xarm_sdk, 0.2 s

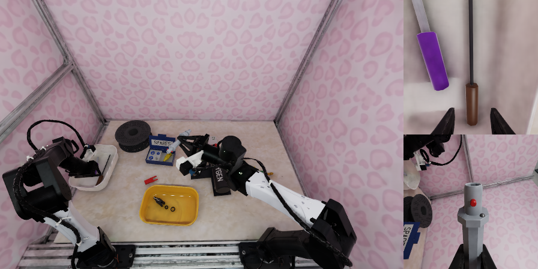R 288 22 353, 46 89 6, 15 -14 98, 17. L 321 451 61, 19 -16 -97, -2 -99 16, 40. Camera -105 -28 828, 66 -4 -75, -2 -100 3
right.set_servo_cartesian([287.9, 21.5, 353.3, 86.6, -11.3, 153.4])
right.set_gripper_position(154)
left.set_servo_cartesian([321.0, 450.6, 60.7, 170.4, -11.2, 0.6])
left.set_gripper_position(369)

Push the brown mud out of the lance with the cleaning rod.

right.set_servo_cartesian([288.0, 21.4, 353.4, 86.6, -11.3, 153.4])
right.set_gripper_position(0)
left.set_servo_cartesian([322.0, 447.0, 27.3, 170.4, -11.3, 1.1])
left.set_gripper_position(372)
